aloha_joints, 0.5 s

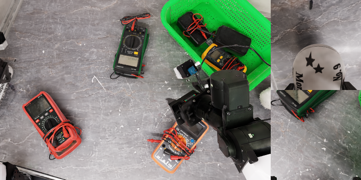R joints 28 89 64 -27 -12 -14, 347 -77 154, 44 48 -76, 73 -68 -1, 79. L joints 32 107 76 -61 1 30, 287 478 57, -2 -4 -100, 3 -100 4, 51. Camera 153 3 750, 28 7 -96, 25 -97 0
[0.556, 1.868, 1.332, -1.072, 0.021, 0.527, 0.58, 0.495, 1.547, 1.123, -0.464, -0.209, -0.252, 0.89]

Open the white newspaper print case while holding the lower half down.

[0.557, 1.828, 1.358, -1.103, -0.003, 0.518, 0.12, 0.495, 1.547, 1.123, -0.464, -0.209, -0.252, 0.88]
